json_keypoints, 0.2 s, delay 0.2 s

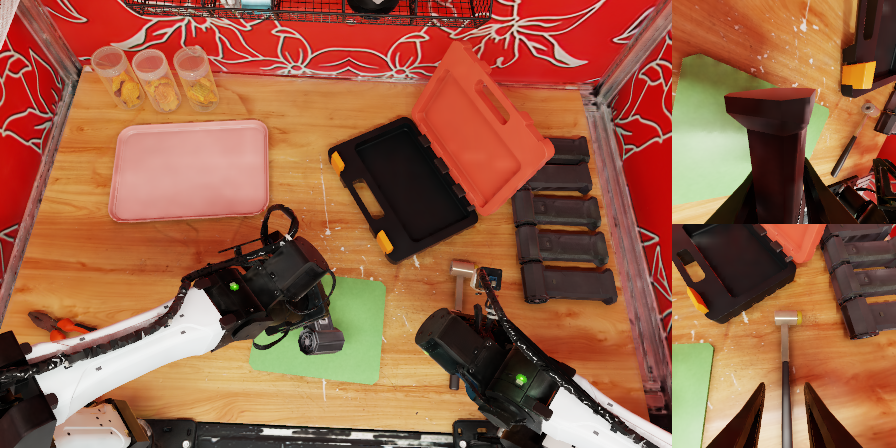R 183 -223 83, 62 -12 -77, -17 -99 2, 40. L 207 20 72, 23 -39 -89, 25 -86 44, 39. Camera -2 -4 852, 41 -1 -91, 0 -100 2
{"right": {"points": [108.1, -208.9, 175.3, 188.2, -193.5, 82.2, 178.0, -253.0, 83.2]}, "left": {"points": [179.5, 66.1, 179.3, 214.2, -6.1, 85.1, 199.6, 45.2, 59.1]}}

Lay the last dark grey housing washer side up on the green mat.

{"right": {"points": [108.1, -209.0, 175.1, 188.3, -193.9, 82.1, 178.1, -253.0, 83.1]}, "left": {"points": [179.9, 66.1, 176.9, 213.8, -0.1, 79.5, 201.8, 42.9, 58.6]}}
